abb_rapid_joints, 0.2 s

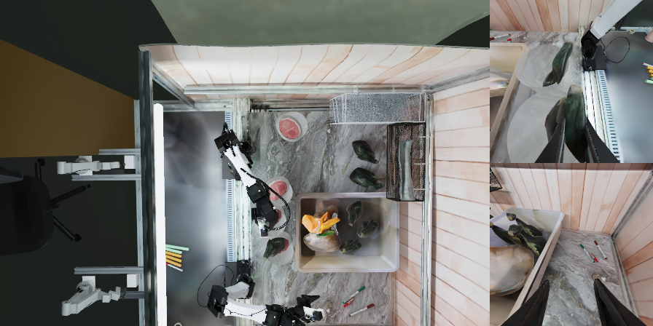R joints -17 58 51 -21 -23 -13, 339 -337 260, 88 16 -44, 17 -99 -1, 60. L joints -60 60 57 -42 22 19, 95 15 230, 1 -76 -65, -100 -2 1, 23. Camera 44 358 2020, -1 -3 -100, 100 -2 -1
T_ROB_R: MoveAbsJ [-16.5,58.5,51.2,-21.5,-23.4,-12.8], vmax, fine, tool0;
T_ROB_R: g_MoveTo 60.1;
T_ROB_L: MoveAbsJ [-59.8,59.7,56.8,-41.9,22.0,19.3], vmax, fine, tool0;
T_ROB_L: g_MoveTo 23.3;

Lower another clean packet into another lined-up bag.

T_ROB_R: g_MoveTo 60.0;
T_ROB_L: MoveAbsJ [-59.6,58.2,53.9,-39.3,20.3,19.2], vmax, fine, tool0;
T_ROB_L: g_MoveTo 0.0;
